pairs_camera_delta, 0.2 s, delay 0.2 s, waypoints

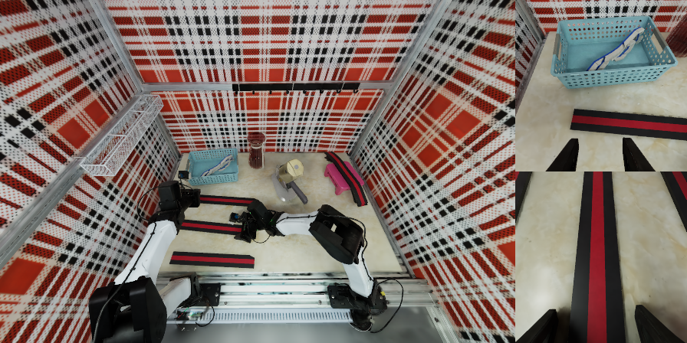R -92 272 792, -75 37 54, 9 -76 64, 71. L -284 89 747, 0 -25 97, 100 -1 -1, 40. Camera 798, 0 -64 -77

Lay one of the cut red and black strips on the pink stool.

R: position x=+2 y=+0 z=+2 rotation rx=-0.4 ry=+1.6 rz=+1.0 grip=+1 | L: position x=+0 y=+0 z=-1 rotation rx=-0.1 ry=-0.4 rz=-0.1 grip=+1
